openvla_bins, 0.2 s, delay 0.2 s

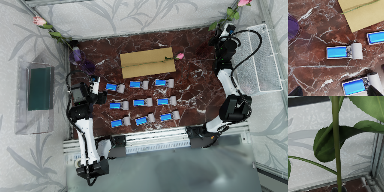R 419 -373 905, 4 -95 31, 99 8 10, 4. L -250 -28 896, 13 -40 91, 98 22 -5, 78. Camera 1103, 0 -16 -99

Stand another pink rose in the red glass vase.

128 128 129 127 128 128 0 128 128 128 128 128 128 212
